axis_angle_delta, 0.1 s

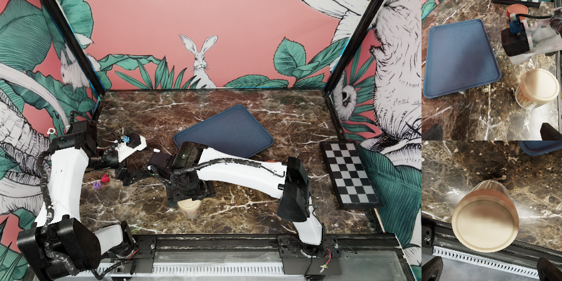R 121 79 155, 0 4 -100, 25 -97 -4, 93. L 214 219 226, 24 -79 -56, -96 -28 -2, 93. Camera -139 8 871, 55 1 -83, 0 -100 -2

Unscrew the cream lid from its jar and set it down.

right position: -0.6 -0.6 -0.2; rotation: -0.94 0.33 0.04 2.6
left position: -0.6 -0.6 0.9; rotation: -0.90 0.23 -0.37 2.7
